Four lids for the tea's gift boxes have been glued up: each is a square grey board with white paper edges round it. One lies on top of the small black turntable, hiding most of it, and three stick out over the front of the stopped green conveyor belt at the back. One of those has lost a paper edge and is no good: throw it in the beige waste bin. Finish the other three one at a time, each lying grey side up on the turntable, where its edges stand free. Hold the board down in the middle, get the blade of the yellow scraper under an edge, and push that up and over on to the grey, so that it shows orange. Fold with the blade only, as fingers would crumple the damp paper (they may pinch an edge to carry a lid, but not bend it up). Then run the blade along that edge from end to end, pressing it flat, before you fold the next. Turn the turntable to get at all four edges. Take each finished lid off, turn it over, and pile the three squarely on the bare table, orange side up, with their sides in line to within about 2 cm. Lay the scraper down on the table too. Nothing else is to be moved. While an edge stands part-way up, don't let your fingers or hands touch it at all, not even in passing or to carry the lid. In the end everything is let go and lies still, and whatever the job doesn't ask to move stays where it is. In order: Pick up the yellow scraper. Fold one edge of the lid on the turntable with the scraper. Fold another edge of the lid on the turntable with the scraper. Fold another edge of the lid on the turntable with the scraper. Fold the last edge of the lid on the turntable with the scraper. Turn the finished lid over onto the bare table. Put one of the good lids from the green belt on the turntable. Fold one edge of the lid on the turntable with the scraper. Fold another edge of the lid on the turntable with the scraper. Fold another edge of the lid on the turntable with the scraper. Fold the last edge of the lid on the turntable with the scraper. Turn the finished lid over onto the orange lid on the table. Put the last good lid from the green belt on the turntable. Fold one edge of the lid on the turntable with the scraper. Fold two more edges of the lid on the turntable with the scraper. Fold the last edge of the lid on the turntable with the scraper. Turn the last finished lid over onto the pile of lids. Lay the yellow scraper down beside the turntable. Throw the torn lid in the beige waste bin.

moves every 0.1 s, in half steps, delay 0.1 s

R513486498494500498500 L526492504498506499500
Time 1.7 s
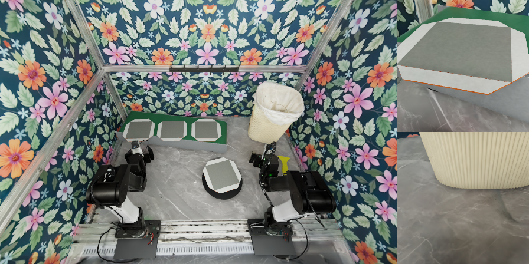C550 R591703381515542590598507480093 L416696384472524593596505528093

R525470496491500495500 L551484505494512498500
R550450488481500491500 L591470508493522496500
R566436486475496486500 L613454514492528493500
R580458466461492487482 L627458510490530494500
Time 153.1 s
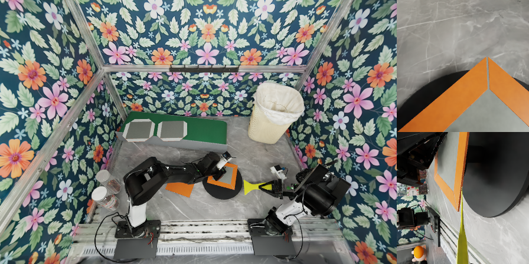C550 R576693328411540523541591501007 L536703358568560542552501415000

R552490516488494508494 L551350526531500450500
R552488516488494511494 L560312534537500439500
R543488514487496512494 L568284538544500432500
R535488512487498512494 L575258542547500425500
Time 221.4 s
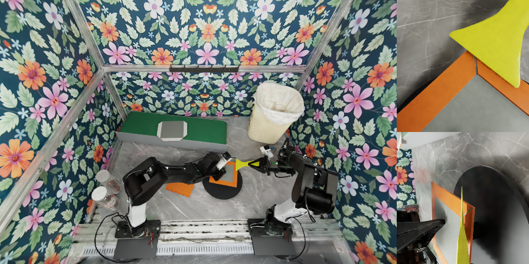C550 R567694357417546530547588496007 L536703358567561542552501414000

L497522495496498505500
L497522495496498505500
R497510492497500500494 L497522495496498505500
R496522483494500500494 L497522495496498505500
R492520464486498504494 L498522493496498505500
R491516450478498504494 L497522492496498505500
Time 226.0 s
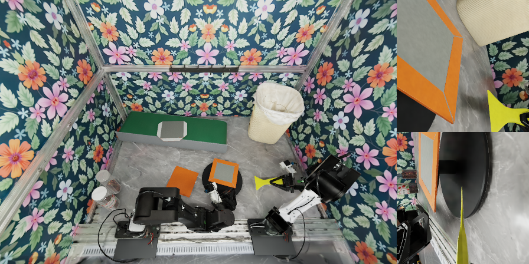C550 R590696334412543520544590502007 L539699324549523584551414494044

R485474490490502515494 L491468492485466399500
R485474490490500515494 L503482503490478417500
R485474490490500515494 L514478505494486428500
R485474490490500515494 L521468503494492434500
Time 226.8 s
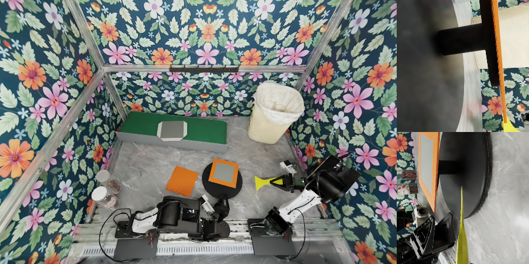C550 R590696334412543520544590502007 L533713323540515591526403505044

R485474490488500514494 L527420500498496448500
R484474488488500514494 L528422498497496449500
R485474490488500514494 L527424500497496452500
R485474490488500514494 L523432499497498458500
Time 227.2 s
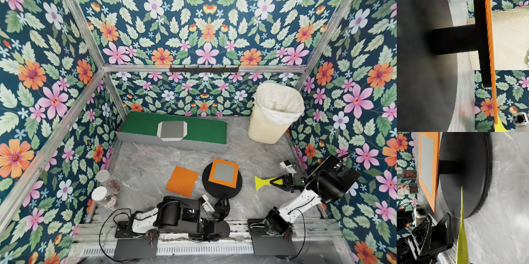C550 R590696334412542520544590502007 L535711323539513591520402505045

R485474490488500514494 L514442499498500463500
R485474490488500514494 L511452499499500470500
R485474490488502514494 L508466499499500477500
R485474490488502514494 L506480500499500486500
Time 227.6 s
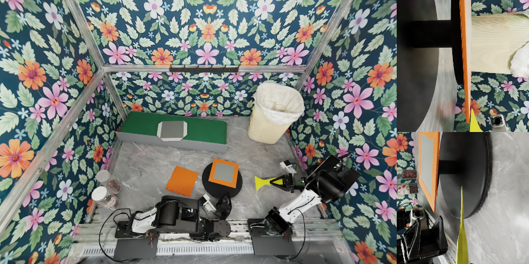C550 R590696334412542520544590502007 L537704323540508591507400506045

R485474490488502514494 L504488498499500492500
R485474490488500514494 L503494500
R485474490490500515494
R485474490490500515494
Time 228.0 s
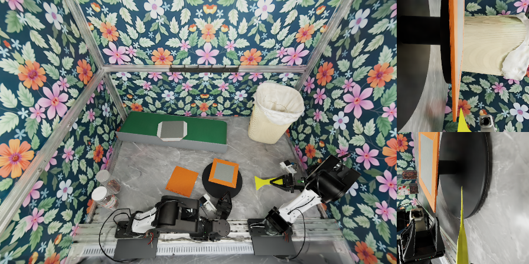C550 R590696334412542520544590502007 L537703323540507592502400506045

R485474490490502515494
R485474490490500515494
R485474490490500515494 L505506507
R485474490491500513494 L508506512500500506500
R485474490491500513494 L514510520
R485474490491500513494 L517516529501498508500
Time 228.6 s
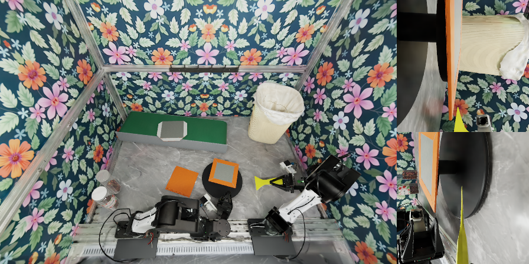C550 R590696334412542520543590502007 L538701323540506592500400506045

R485474490491500513494 L520522538501496508500
R485474490491500513494 L521532540501496511500
R487474491491500513494 L520542538500498516500
R487474491491500513494 L518546537500498518500
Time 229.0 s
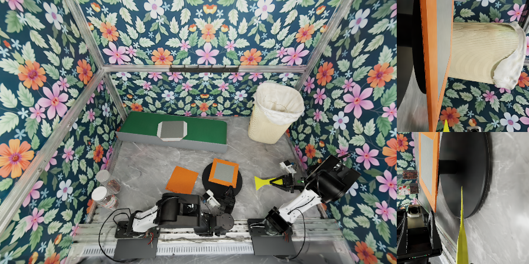C550 R590696334412542520543590502007 L541700330535504594497400506045

R487474491491500513494 L515540532500498516500
R488474489488500514494 L514538526499500513500
R488474489488500514494 L508540515498502514500
R488474489488502514494 L505540507500504516500
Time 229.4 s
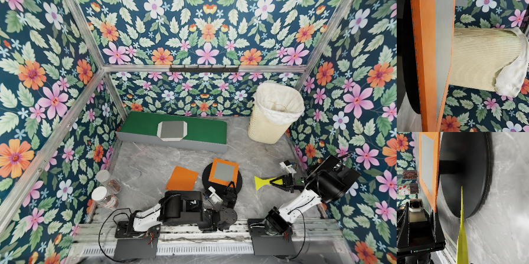C550 R590696334412542520543590502007 L543700334532504595496400506045

R488474489488500514494 L503538503500504516500
R485474490488500514494 L502538501499504513500
R485474490488500514494 L502536501499504513500
R488474489488500514494 L502536501499504513500
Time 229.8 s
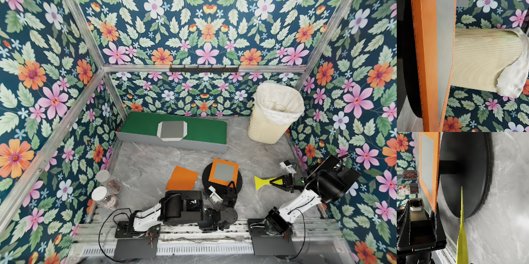C550 R590696334412542520543590502007 L543701334532505595498400506045

R488474489488502514494 L502530501499504510500
R488474489488500514494 L502518501499502507500
R485474490488500514494 L502506501
R485474490488500514494
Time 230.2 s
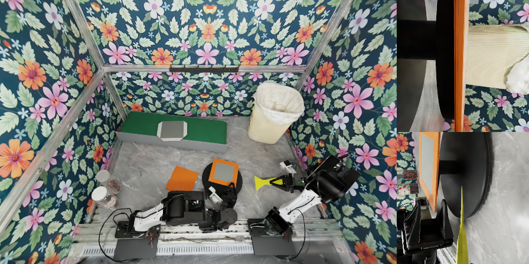C550 R590696334412542520543590502007 L544705334534507594503400506045

R488474489488500514494
R488474489488502514494
R488474489488500514494
R482474487477500501494 L500498500501500498460
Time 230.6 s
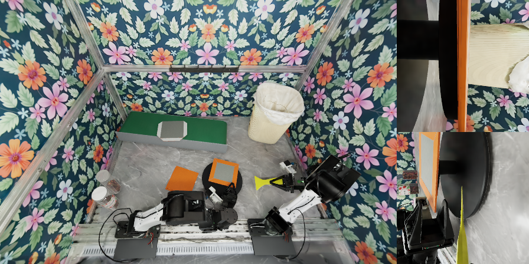C550 R590696334412542520543590502007 L544705334534507594504400506045

R479474487467498489494 L499498502501500498460
R480476490454500468494 L499480502501500498475
R483484493443504453494 L497468500
R496494507444518440494 L497438500
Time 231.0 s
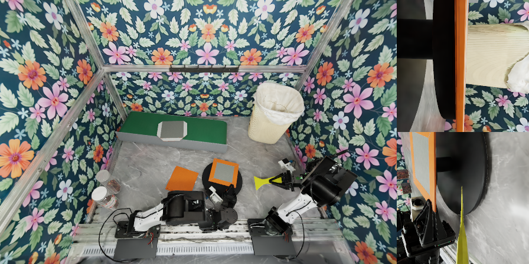C550 R586692334418556512555583490007 L544704335534507594503400506003

R516506524449532428494 L497412500
R535518557464548423494 L492396503500500506497
R553528591483562416494 L485392508502500510497
R561530628506576420494 L467414522508502539497
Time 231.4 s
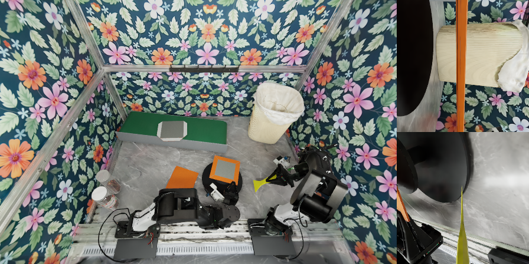C550 R582688333439580500574556462007 L544691335534507594504400506003

R564524657526586425494 L453438536516506567497
R557514678549594442494 L430468550522510602497
R545506688564600455494 L417484558528514626497
R530496691576600474494 L407488554529520640497
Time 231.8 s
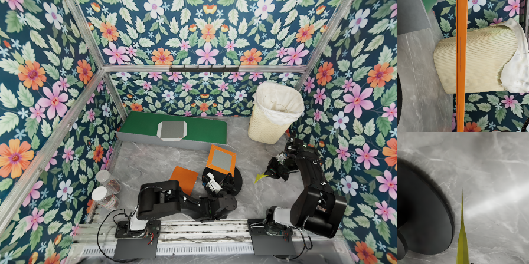C550 R583692345468593517570535437007 L534684343532512594542409498003

R517480699588598487494 L402486548531526647497
R506464697598596506494 L395486535530532648497
R494448692605592520494 L390488526528536650497
R483438680610586532494 L383492515525540650497
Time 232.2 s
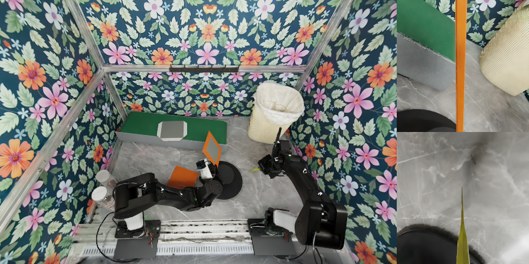C550 R580698357484589542544545422007 L516683352529522593590459482003

R473428670612580542494 L378494505523544650497
R476438655608568541494 L373498493520550650497
R478448640603558540494 L371502483517554651497
R485468623591546532494 L370506469514558651497
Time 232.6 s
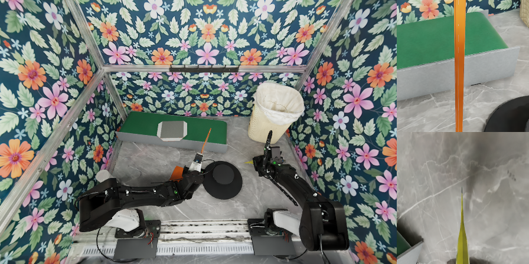C550 R576702367489577563519564425007 L495679355527534590588528463003

R491488607580536525494 L368512459510562650497
R496488595572526518494 L370518448507568647497
R499480587567520511494 L371526440502570643497
R502466574560514507494 L394544439498566623497
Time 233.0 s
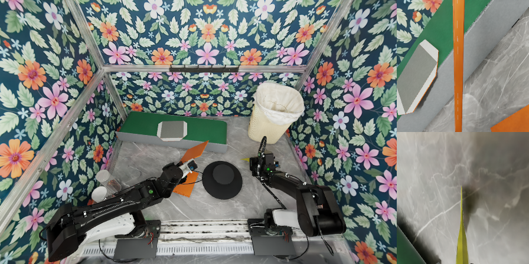C550 R575710374492566574507575434007 L474676350523546586538577448003

R504458554549510505494 L417560443496558605497
R503452540537508503494 L452578458495544573497
R504454535533508502494 L476584473496530547497
R504454535531508501494 L493574486499518523497
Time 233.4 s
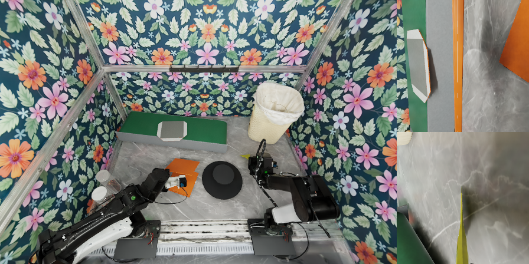C550 R575710376493561579504579439007 L463686343519559579489581442003

R504454535531506501494 L503550497503508505497
R504452532531506501494 L512512508509504492497
R502452531528504501494 L516490512512502486497
R499452531527502502494 L517478515512500484497
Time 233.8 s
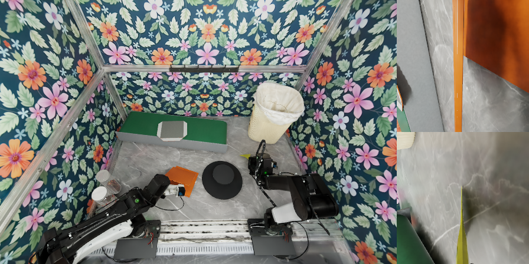C550 R576711376495559580503580441007 L461695341517563576480578440003

R499452531526500501494 L514480512510500485497
R496450531524500503494 L512482511509498487497
R496452529524500503494 L512484508509498487497
R495454527523498504494 L510484506508498488497
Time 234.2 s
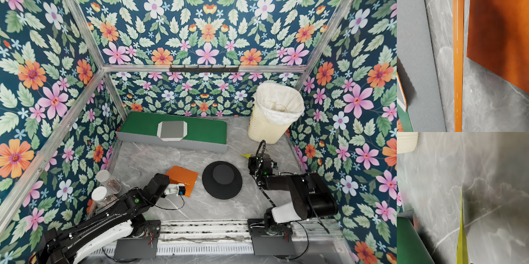C550 R576710377496558582503582442007 L462694342519561577482579442003

R495458524521498503494 L506488505505498491497
R495468517516498503494 L505492504504498495497
R497478513510498501494 L502496501
R498486506
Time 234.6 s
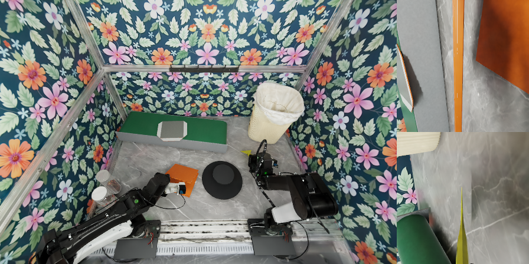C550 R576706380495551586502586449007 L463692343521558579485582444003

R497492503
R499494502
R499494502
R499494502
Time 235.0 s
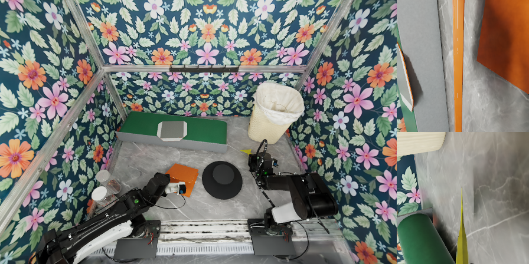C550 R575705380495550586502586450007 L463692343521558579486582444003

hold
hold
hold
hold
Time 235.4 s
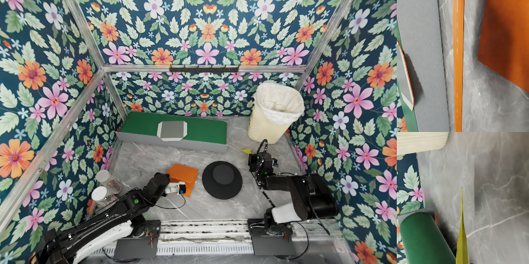C550 R575705380495550587502587450007 L463692343520558579486582444003

R502514501 L500514500
R502526501 L500526500
R500540503 L500538500
R500548500 L503540503
R500542497500500500505 L506530505501500496509
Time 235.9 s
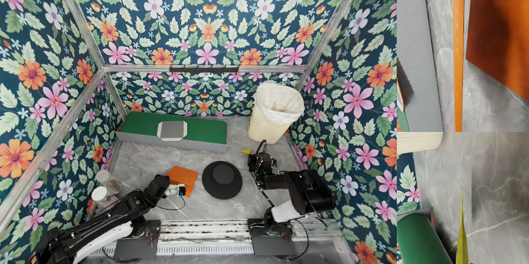C550 R575708381495551586503586449007 L462698342519560578484580443003

R501530496 L509518508502500494500
R500514500496500502514 L510510506500500494514
R500508500489502501510 L507516501494500498508
R498510499476500500523 L505526494484502500512
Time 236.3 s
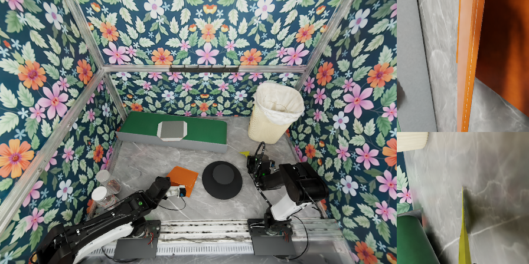C550 R575712381494552585503585448018 L462702342518560578484580442014

R501510498466502499515 L502534489477502501506
R504522490453502499519 L503542487472504502512
R503540476443502498510 L502544486468502504508
R503556460438502498512 L503544487466502505508
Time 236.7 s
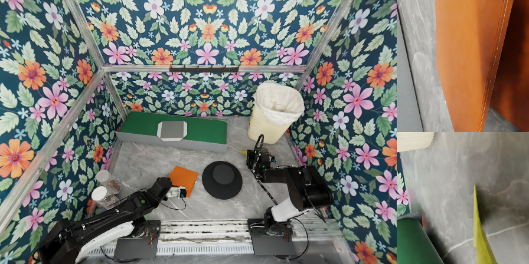C550 R574708385494561579504579439042 L462709341516568571482573434026

R505560449436502497507 L508538488468504504500
R507556432448504499505 L509526489470504501505
R509550420460504500500 L508522485473504500500
R509544407470504501500 L507510480477504499500
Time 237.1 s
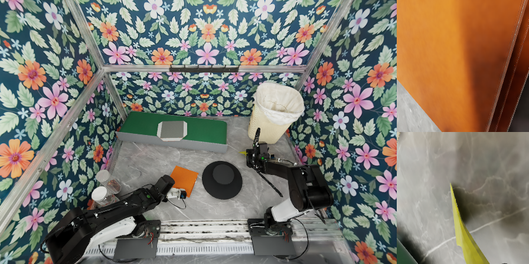C550 R574712381495576564506565424050 L461715339512579560479562424032

R508534409477504501500 L504504471480502498500
R507528413482504500500 L501500469483502498500
R506528417483504501500 L498498469484502500500
R508528422484506500500 L500500476486502501500
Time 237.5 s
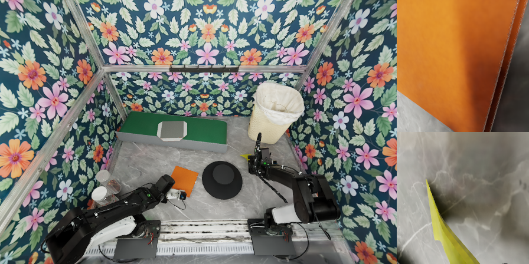C550 R575713371495579561505561421050 L460716337513582557480558421032

R508528427484506500500 L500502482487502502500
R505528446486504501500 L503502487489502501500
R505528461486504501500 L505500488492504501500
R504528471487504499500 L505498491492504501500
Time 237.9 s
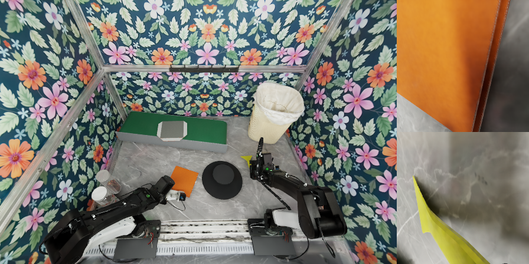C550 R576713365495580560505560420050 L460716335512583555480556420032

R504526474487504499500 L505498491493504499500
R503526476487504499500 L504498493493502499500
R503526476487504499500 L501502493
R503522479490504499500 L500502497
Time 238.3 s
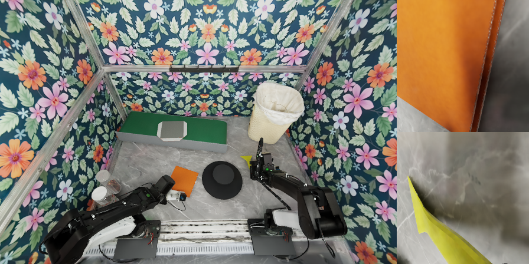C550 R576714364495581559504559419050 L460716334513584552479554418032

R502518483493502499500
R502512491
R503504497
hold
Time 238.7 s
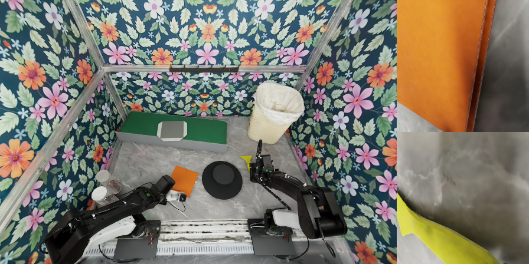C550 R576716361496583556504556417050 L461716334513585551478553418032

hold
hold
hold
hold
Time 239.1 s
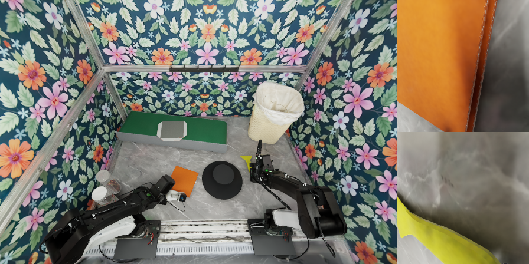C550 R576716361496583556504556417050 L461716334513585551478553418032

R500500500487500499500
R500502497474500499500
R500502494459500498500
R499500492450500499500
R500506476445500499500
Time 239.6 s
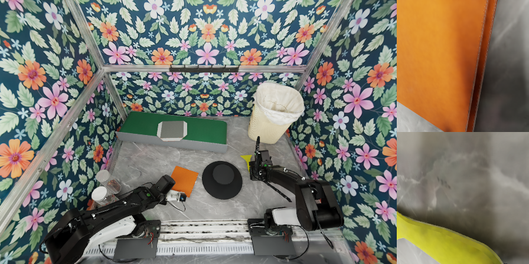C550 R576716362498589546504546411050 L461716334513585551478553418032

R502512459445500499500
R502512446449500501500
R502510443456500501500
R501506456470500503500
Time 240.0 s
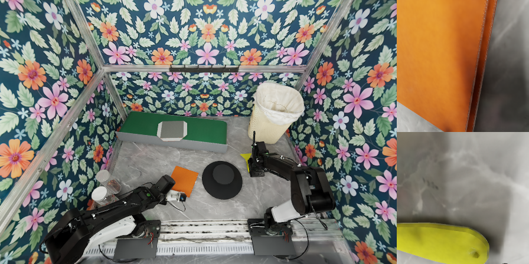C550 R576717360499597523505523403050 L461716334513585551478553418032

R499502470482500503500
R497500482489500504500
R498498490492500503500
R500498494495500503500
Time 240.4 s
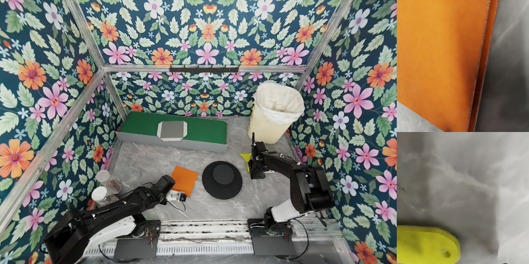C550 R576718356500599517505517402050 L461716334513585551479553418032

R498498496496500505500
hold
hold
hold
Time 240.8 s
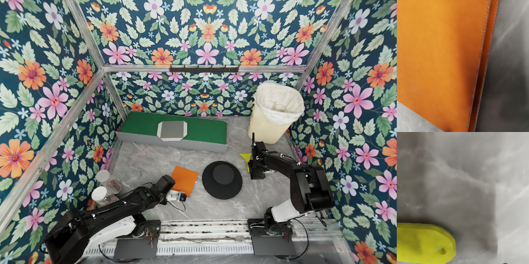C550 R576718356498599515505515401050 L461716334513585551479553418032

hold
hold
hold
hold
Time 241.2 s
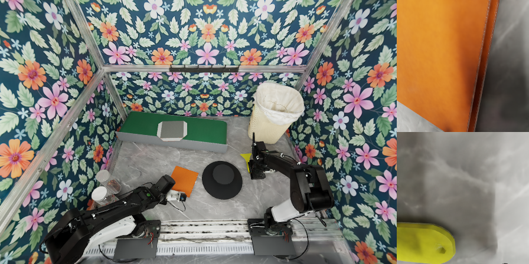C550 R576718356497599515505515401050 L461716334513585551479553418032

R502476501 L500482497
R500452500 L498464496
R501414498 L497436495
R501386496 L491422489497498500500
R502366489 L478422492494484495500
